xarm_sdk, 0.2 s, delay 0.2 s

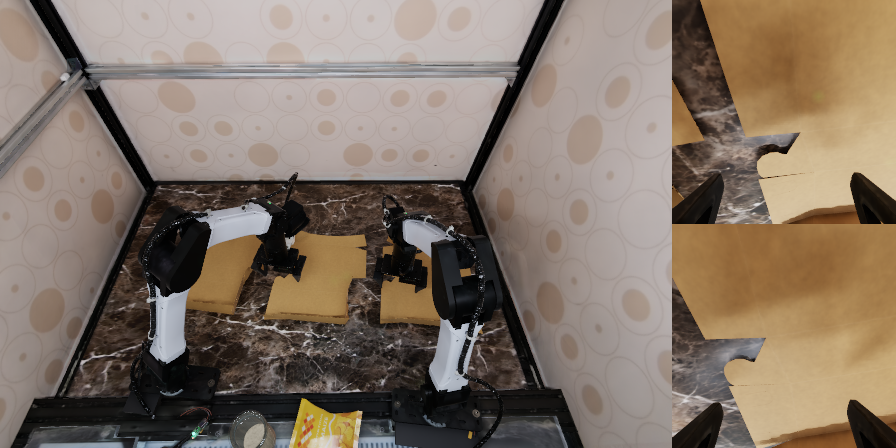R 301 -222 37, -10 -6 -99, -14 -99 7, 93. L 300 109 35, -9 -4 -100, -11 -99 5, 93. Camera -177 -82 887, 62 5 -78, 10 -100 1
right.set_servo_cartesian([300.5, -222.4, 37.4, 175.8, 5.2, -8.5])
right.set_gripper_position(841)
left.set_servo_cartesian([299.9, 108.8, 35.2, 176.9, 4.8, -6.3])
left.set_gripper_position(841)

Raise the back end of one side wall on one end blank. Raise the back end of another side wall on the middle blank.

right.set_servo_cartesian([305.1, -220.0, 34.2, 177.1, 4.1, -7.8])
right.set_gripper_position(849)
left.set_servo_cartesian([299.6, 107.0, 26.8, 177.8, 5.4, -6.7])
left.set_gripper_position(849)
